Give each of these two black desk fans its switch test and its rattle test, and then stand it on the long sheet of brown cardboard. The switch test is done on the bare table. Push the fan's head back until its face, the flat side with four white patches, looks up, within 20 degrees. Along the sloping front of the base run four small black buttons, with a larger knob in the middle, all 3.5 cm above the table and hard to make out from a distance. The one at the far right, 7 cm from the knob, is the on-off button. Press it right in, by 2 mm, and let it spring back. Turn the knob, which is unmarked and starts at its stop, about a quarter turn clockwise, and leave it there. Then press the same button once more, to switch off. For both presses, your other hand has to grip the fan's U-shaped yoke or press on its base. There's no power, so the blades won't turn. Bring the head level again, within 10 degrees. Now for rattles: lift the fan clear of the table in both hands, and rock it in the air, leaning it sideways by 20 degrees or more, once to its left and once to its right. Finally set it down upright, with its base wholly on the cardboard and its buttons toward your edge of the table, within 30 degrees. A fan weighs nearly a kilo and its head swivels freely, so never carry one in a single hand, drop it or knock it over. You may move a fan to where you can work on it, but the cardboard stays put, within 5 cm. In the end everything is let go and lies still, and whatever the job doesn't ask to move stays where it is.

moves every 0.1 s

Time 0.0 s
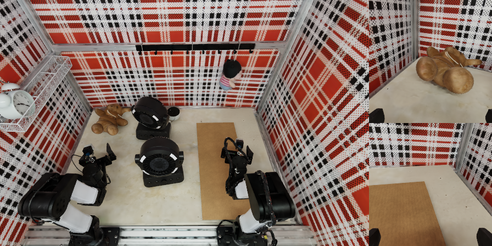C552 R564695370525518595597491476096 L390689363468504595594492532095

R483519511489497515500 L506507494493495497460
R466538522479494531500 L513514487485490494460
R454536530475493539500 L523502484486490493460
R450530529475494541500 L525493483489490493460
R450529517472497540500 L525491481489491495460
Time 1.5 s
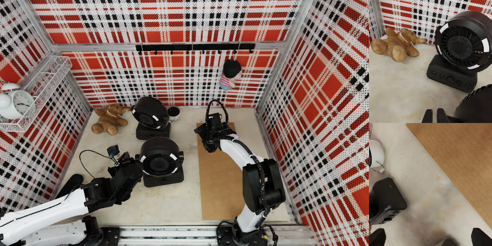C552 R518693379470582549553557437084 L439664340486529595597485519004

R472484448457519517500 L534485474497503508500
R475480444457520514493 L535488476499503508500
R477477440457521512495 L538489478500503508500
R479475439459521509500 L537493480501503507500
R481473441460520507500 L536496482502503507500
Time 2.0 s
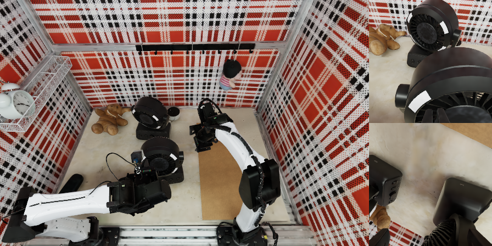C552 R507681364460589520527532409077 L460662330495534594599493508004

R484476448465519505500 L529498487503503506500
R487479454469517503500 L526499492504502505500
R490489460474514501500 L516499499504501505500
R491495466478510500500 L511499503504500505500
R494501475484507499500 L504496504504499504500
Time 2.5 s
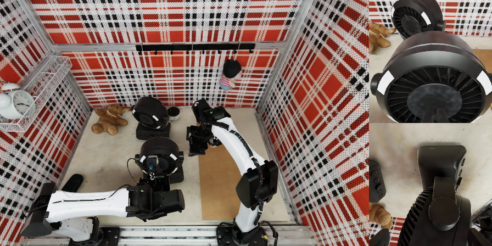C552 R502673352457590504510509401077 L469665327497534594600498504004

R497502484489504499500 L501493504504499503500
R499501490493502499500 L500492503504499503500
R499501492494501499500 L499491503504499502500
R500501493495500499500 L499491502504499502500
R500501493495500499500 L499491502504499502500
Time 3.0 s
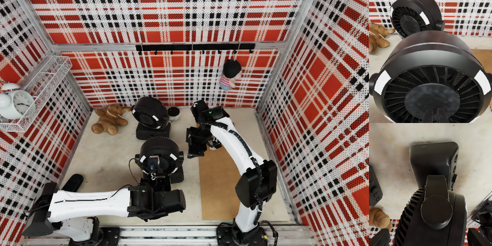C552 R501673350457590499507503400077 L470665327497534594600498504004

R499501494496500499500 L499492502504499503500
R499500496 L498495501503499503500
R499500497 L498498501502500503500
L498499500
hold
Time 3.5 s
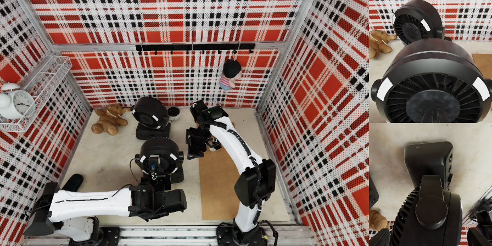C552 R501674348458590497507499400077 L470663328496530595600500504004

hold
hold
hold
hold
hold
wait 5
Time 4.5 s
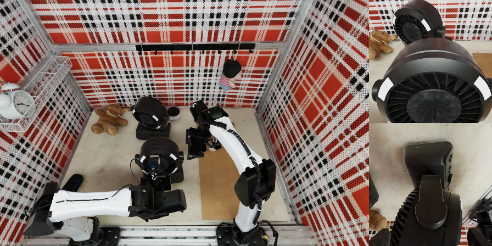C552 R501674348458590497507499400077 L470664328496530595600501504004

hold
hold
hold
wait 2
R494513502502499502500 L504502510499501499500
R487525503504499504500 L507503520499503499500
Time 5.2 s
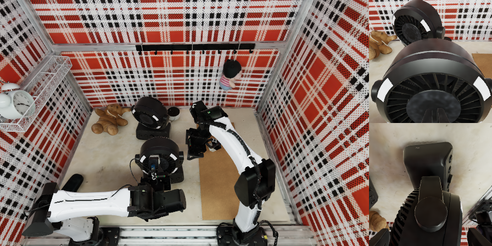C552 R500676348458591495507498400077 L470664329496530595600501504004

R485530501503499504500 L503509526494504501500
R484521501504500504500 L501512526490505502500
R487508503505501504500 L505505529485505500500
R491505501504501503500 L509498532481505497500
R495500501503501502500 L509497539479504495500
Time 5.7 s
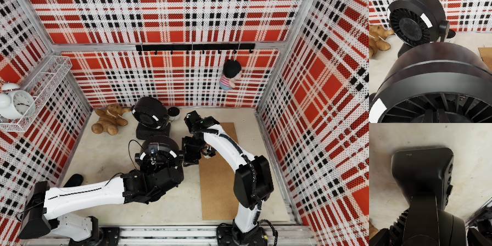C552 R496687346457590494508497400077 L468666339496540592600504503004

R498496501503501502500 L508503544478503495500
R499493502503500502476 L506517541479502497500
R500493501502500502476 L506525537480502499500
R500494500502500502487 L506528527483502500500
R500494500 L504528521485502500500
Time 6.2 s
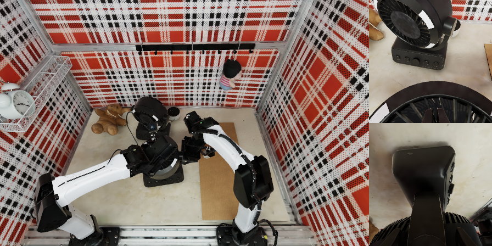C552 R495688347457590494508498400054 L467666356495558581600498507004

R500494500 L500525509488502502500
R501495500 L496522500489501505500
R501498500 L500506490492502507500
L503492483493502508500
R501502500 L516484471496506510500
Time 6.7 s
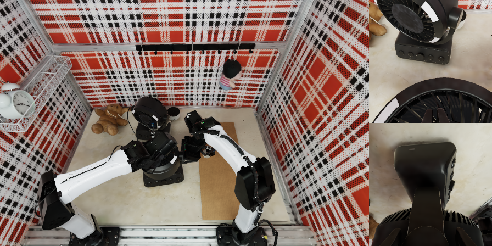C552 R495686347455589496508499400054 L466666355493563577600504505003

L529478462501509510500
R501501501500500500460 L537489452504513514500
R500500502501500500460 L540500448505515518500
R500502500500500500465 L540516448506516522500
R501503499500500499466 L540524451507516523500
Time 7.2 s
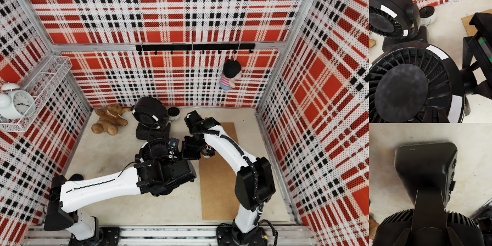C552 R495686347455589496508500400035 L483664333502560580595523481003

R501503500500500499466 L536538460507514524500
R501503500 L533548467507513525500
R501503500 L525560480507510527500
R501503500 L519568487507508528500
R501503500 L512574497508506527500
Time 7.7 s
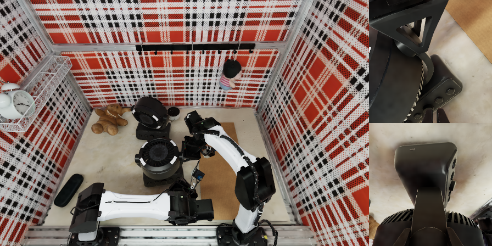C552 R495686347455589496508500400035 L494685321497554584577555468003

R501503500 L509576503508505525500
R501503500 L503571511507505521500
R501503500 L500565517506504518500
R501503500 L495548523505502512500
R501503500 L492535529504500508500
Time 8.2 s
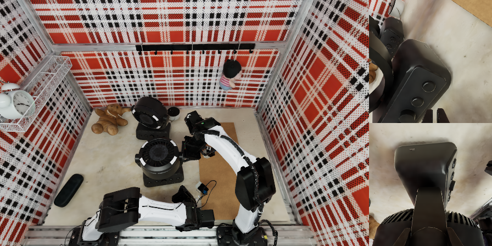C552 R495686347455589496508500400035 L493711324489548587558574466003

R501503500 L490522529503498505500
R500503500 L491516524503498504500
R500502500 L497511514502499502500
R500502500 L498510507
R500503500 L499508504
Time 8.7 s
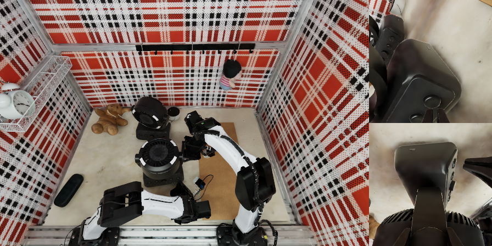C552 R495686347455589496508500400035 L491714330487547587557576468003

R500502500 L498508504
R500502500 L497508504501499503500
R500502500 L497508503501499503500
R500502500 L497507503
R500502500 L498505502
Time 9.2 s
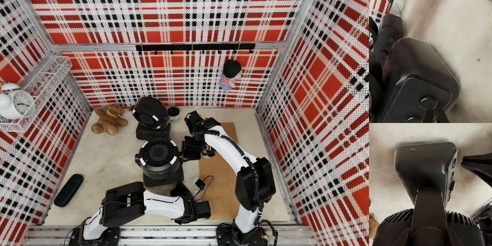C552 R495686347455589496508500400035 L491716331485546588555578469003

R500502500
R500502500
R500502500
R501502500
R500502500
R500502500
R500502500
R501502500 L502499501
R500502500 L502499500
R500502500 L501499500
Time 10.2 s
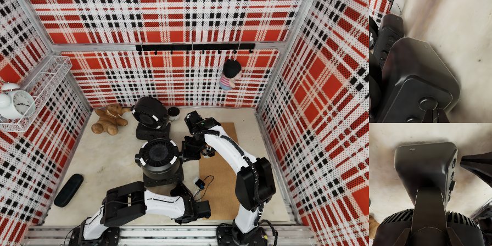C552 R495686347455589496508500400035 L491716331485545588555578469003

R501502500
hold
R500502500
R500502500 L498498502
R500502500 L497497504501501500500
L496496505
L495496503
R500502500 L497495502
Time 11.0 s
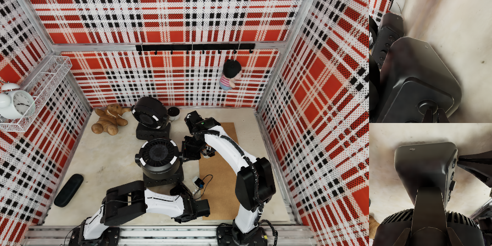C552 R495686347455589496508500400035 L490717332485545588555578470003

L498493500
R501502500 L498493500
L497493500
R500502500 L497493500
R500502500 L498493500
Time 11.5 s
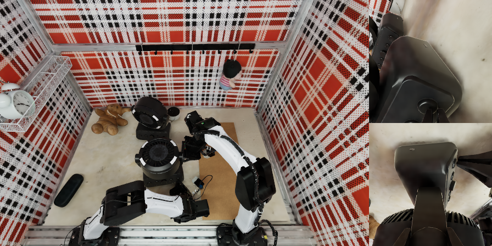C552 R495686347455589496508500400035 L489717332485545588554578469003

L500492500
R501502500 L501495500
R500502500
hold
R501502500
R501502500 L500502502
R500502500 L501503505499501500500
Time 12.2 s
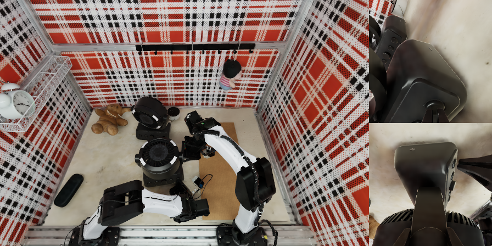C552 R495686347455589496508500400035 L490715333486544588554578469003

R500502500 L499504506
R501502500 L498505507
R501502500 L500502505
R500502500 L500501504
R500502500 L501501503
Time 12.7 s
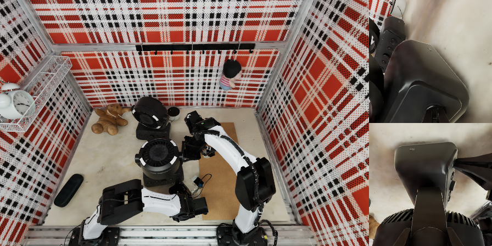C552 R495686347455589496508500400035 L489716334487544589553579469003

L501501503
R501502500 L500501503
L501501503
L501501503
L501501503
L500502504
R500502500 L500503505
L500503505
L500503505
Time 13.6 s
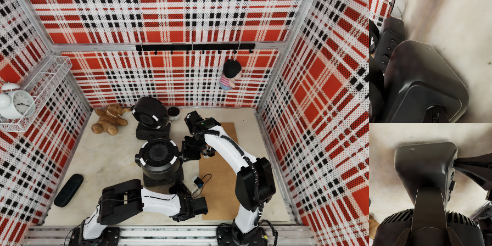C552 R495686347455589496508500400035 L489715334487544589552579468003

L500503505
L500503505
L500503505
R501502500 L500503505
L500503505
L500503505
L497498494500497497500
L495493483500496496500
L488491478500497496500
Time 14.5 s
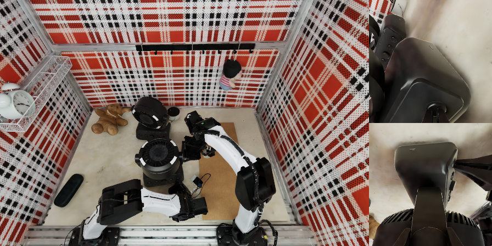C552 R495686347455589496508500400035 L488715333486545588556578470003

R500502500 L485489475500499496500
L478492477500501497540
L473496481500501498540
R501502500 L480500486500501499526
L485502491500501499506
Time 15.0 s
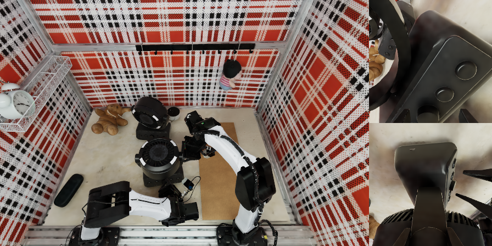C552 R495686347455589496508500400035 L478712329485545588558576471046

L489503493
L487503494
L493502494
L497502497
L498503500
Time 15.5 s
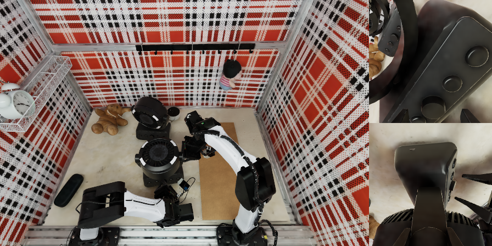C552 R495686347455589496508500400035 L474713328487545588560575471048

L496504502
L496504502
L497504501500502502500
L498504501499501503500
L498504500499501503500
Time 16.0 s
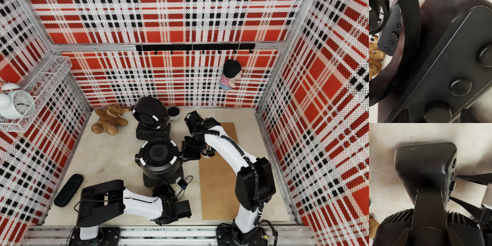C552 R495686347455589496508500400035 L472714331486545588559575471048

L499503499
L501503497
L501503495499502502500
L500503495499502502500
L500503495499502502500
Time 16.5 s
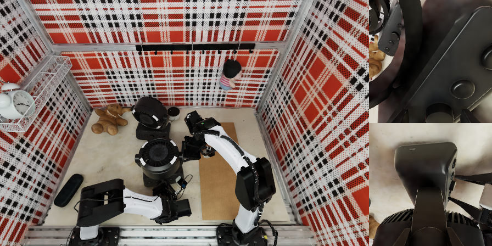C552 R495686347455589496508500400035 L472714331486545588559576472048

L500503495
L501502496
L501502497
L501501498
L501501498
L500501498
R500502500
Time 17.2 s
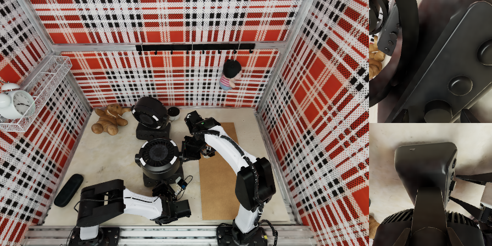C552 R495686347455589496508500400035 L472714331486545588558576471048

hold
R501502500
hold
L500502501500501499500
L500505502500502498500
L501504502500502498473
L504500503501501497473
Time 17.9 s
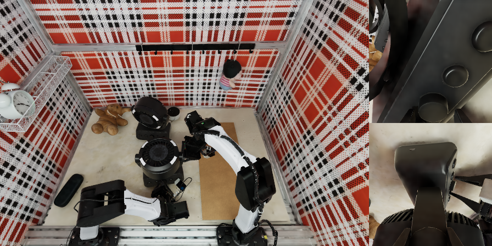C552 R495686347455589496508500400035 L470716330487545588555577469031

L506496503501501496485
L507497502500500495495
L507497502500500495495
L507497502500500495495
L507497502500500495505
L507497502500500495500
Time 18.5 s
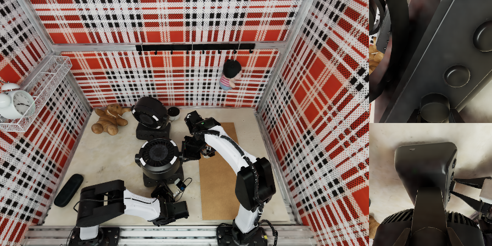C552 R495686347455589496508500400035 L470716330487545588555578469026

L507497502498507509500
L507498501496513523500
L507498501495519535500
L508498501494522541500
L507499502493523544500
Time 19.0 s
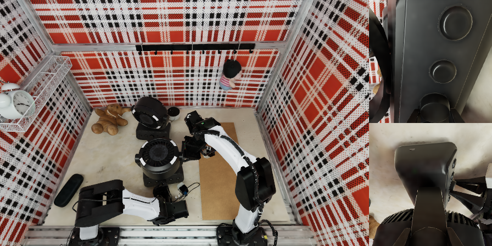C552 R495686347455589496508500400035 L470715331486545588518589458026

L507500502493523545500
L507501501495517532500
L508501501497511519500
L507502501498506508500
L507503501499503503500
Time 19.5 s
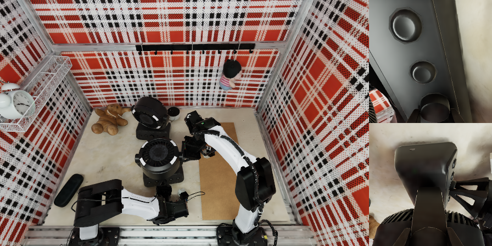C552 R495686347455589496508500400035 L470715331485544588480586453026

L507503501499502500520
L507503500500501498520
L505502500500500499512
L499502500
L496502500500500504500
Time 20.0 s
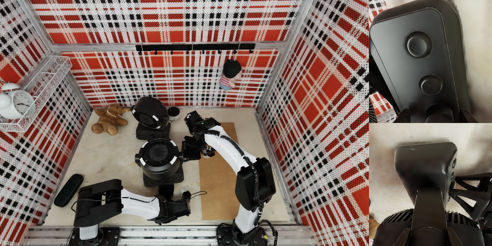C552 R495686347455589496508500400035 L474714331489546588485587453045

L494504499500500505500
L493504499503490484500
L493504499505479463500
L494503499508471444500
L495502499510467434500
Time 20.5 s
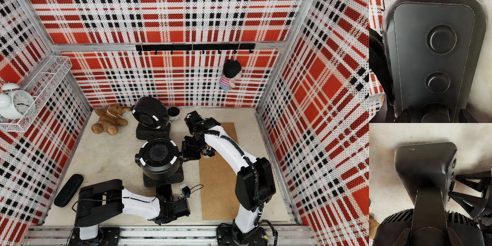C552 R495686347455589496508500400035 L473715331488546588522588457045

L497502500508474449500
L497501500505483468500
L497502500503491484500
L497501500502495492500
L497501500502497496476
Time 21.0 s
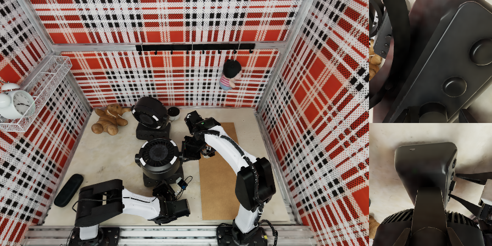C552 R495686347455589496508500400035 L472715331489546588557575468039

L497501500501498498476
L497501500501499500487
L498502499500500501495
R500502500 L498502499500500501495
L498502499500500502495
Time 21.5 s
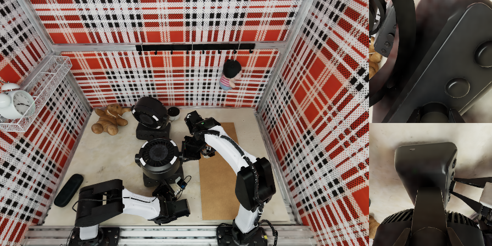C552 R495686347455589496508500400035 L472715331489545589560574470026

L498502499500500502505
L498502499
L499501499
hold
hold
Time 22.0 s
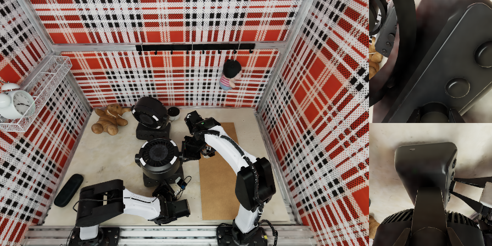C552 R495686347455589496508500400035 L472715331489544589560575470026

hold
hold
hold
hold
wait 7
L499501500497507514500
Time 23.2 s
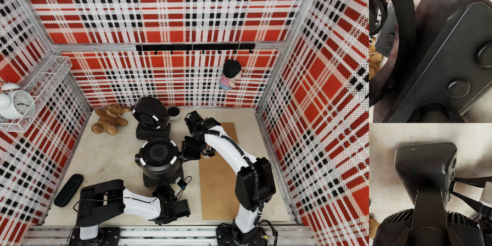C552 R495686347455589496508500400035 L472715331488544589559575470026

L499501500495514528500
L499501500494520541500
L499501500493522547500
L499501500493524549500
L499501500492524551500
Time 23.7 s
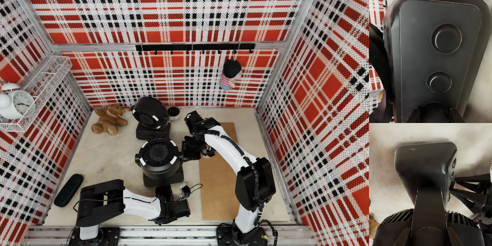C552 R495686347455589496508500400035 L473715331487545588511589456026

L499500500494518538500
L499500500497511524500
L499500500498506513500
L499500500499504507500
L496500500499502506519
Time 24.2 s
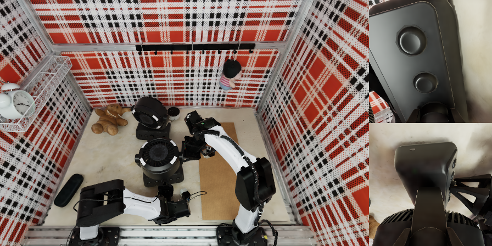C552 R495686347455589496508500400035 L473716331487545588484587453029

L492500499499500505519
L494497495500499502513
L497493492
L509490490503498494500
R501502500 L519487490503497490500
